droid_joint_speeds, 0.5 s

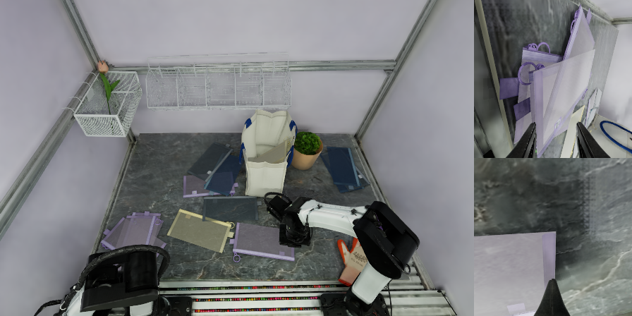R joints 42 99 54 -52 5 50, 200 -147 17, -2 -14 -99, -16 -98 14, 0. L joints 103 75 23 -52 51 18, 105 436 54, 79 2 -62, 62 1 79, 41. Camera -109 70 900, 63 -2 -78, -2 -100 0

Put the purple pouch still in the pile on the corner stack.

[0.01, 0.02, -0.02, 0.04, 0.00, 0.01, 1.00, -0.53, -0.11, 0.18, -0.43, 0.01, 0.08, 0.56]
